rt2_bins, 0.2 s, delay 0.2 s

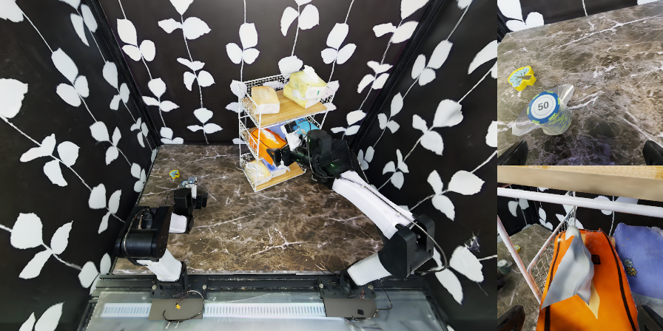R 420 -57 329, 74 59 -32, 62 -78 0, 95. L 379 314 60, 87 8 -48, -1 -98 -18, 95. Camera -128 66 870, 64 -1 -77, 0 -100 1

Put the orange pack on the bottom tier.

0 128 128 126 127 129 128 0 128 128 128 128 128 128 0
